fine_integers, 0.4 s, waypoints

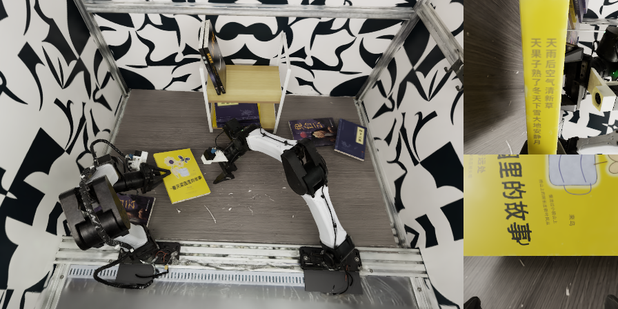R 295 117 48, -40 71 -59, 88 48 -2, 90. L 251 270 106, 44 -81 -39, 19 -34 92, 12. Camera -125 38 904, 50 0 -86, 3 -100 2
29490,11664,4753,-11590,-19352,-5680,8994,25062,27008,10618,19217,4920,3152,1162

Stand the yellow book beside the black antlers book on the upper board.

30751,8998,5710,-12328,-19083,-5912,9040,25710,26110,11730,20128,4296,3884,0
